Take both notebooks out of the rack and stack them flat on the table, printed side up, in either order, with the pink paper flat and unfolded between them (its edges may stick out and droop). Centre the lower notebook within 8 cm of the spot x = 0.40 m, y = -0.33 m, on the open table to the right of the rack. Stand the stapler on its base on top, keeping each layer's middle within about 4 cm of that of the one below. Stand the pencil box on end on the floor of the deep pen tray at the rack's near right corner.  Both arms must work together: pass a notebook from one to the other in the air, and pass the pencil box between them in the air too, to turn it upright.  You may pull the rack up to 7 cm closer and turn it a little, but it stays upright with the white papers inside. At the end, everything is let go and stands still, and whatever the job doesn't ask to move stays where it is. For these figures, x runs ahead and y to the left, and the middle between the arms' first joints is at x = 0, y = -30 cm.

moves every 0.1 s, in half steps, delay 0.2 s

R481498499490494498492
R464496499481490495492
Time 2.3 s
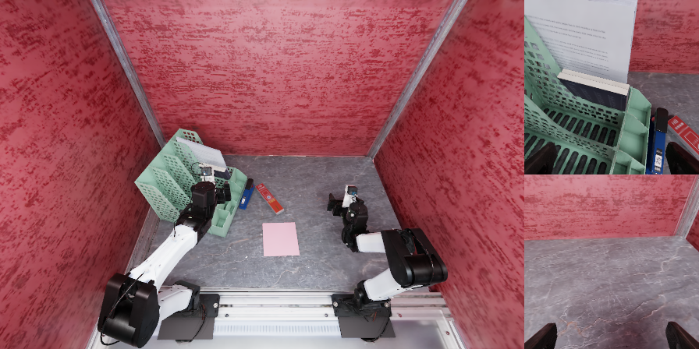C550 R592695385507525597600498493088 L453668381500537593600495502089

R421486499459478490495
R386474501442468484500
R361484493421462478500
R359514476403460473500
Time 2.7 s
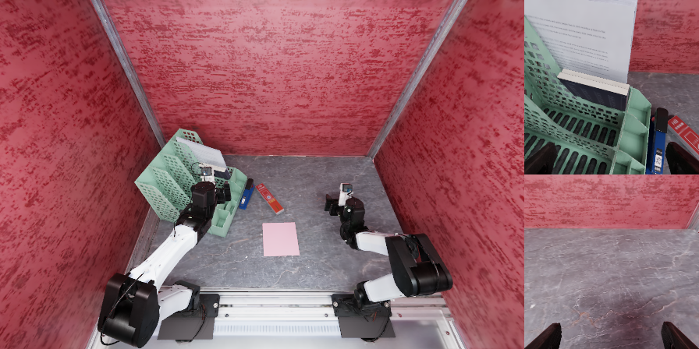C550 R580691387498537593600496504081 L453668381500537593600495502089

R364556458393462467500
R372588444389464466500
R377610435395466466500
R380604432405468469500
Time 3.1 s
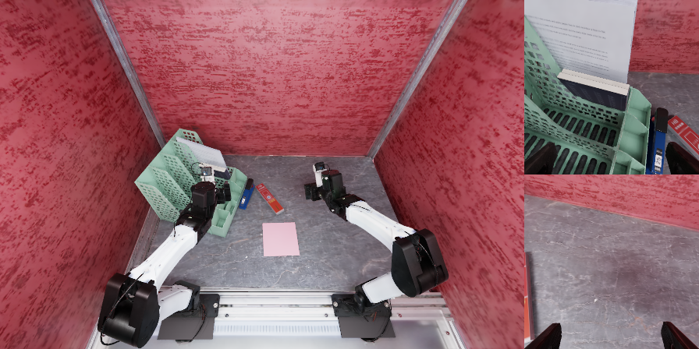C550 R553686392485569571595491528081 L453668381500537593600495502089

R385590436416470474500
R389576444423474477500
R419556449436480482500
R449542450448486484500
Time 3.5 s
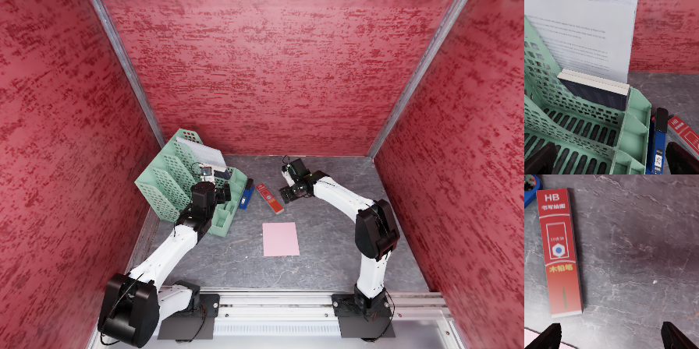C550 R529700389486592536587495549081 L453668381500537593600495502089

R487526450462494487500
R505512459476498491500
R512506468484500492500
R510504480489500496500
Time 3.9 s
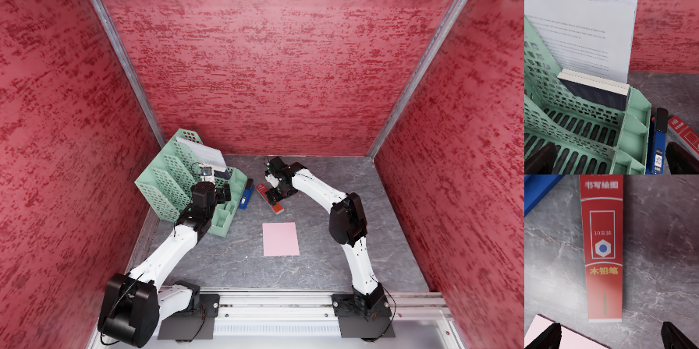C550 R521705386488598518583500555081 L453668381500537593600495502089

R508502486493502497500
R504500491494502498500
R503500493
hold
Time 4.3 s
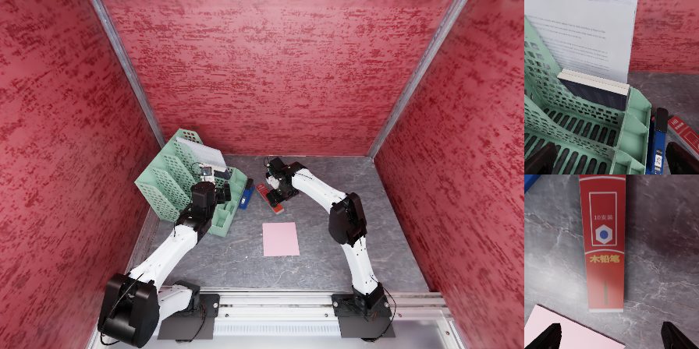C550 R522705384490598515583500555081 L453668381500537593600495502089

R501504498
R501504498
R500504500
hold
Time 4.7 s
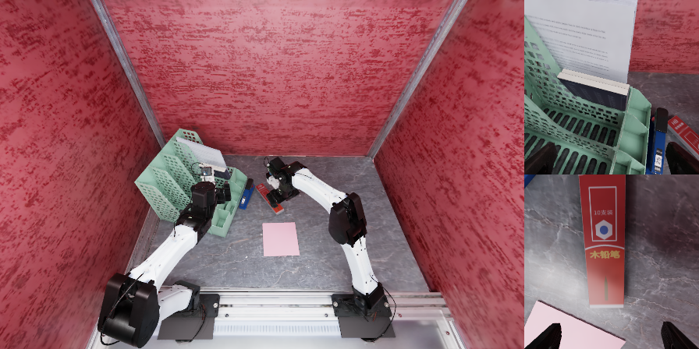C550 R523705383491599514584500555081 L453668381500537593600495502089

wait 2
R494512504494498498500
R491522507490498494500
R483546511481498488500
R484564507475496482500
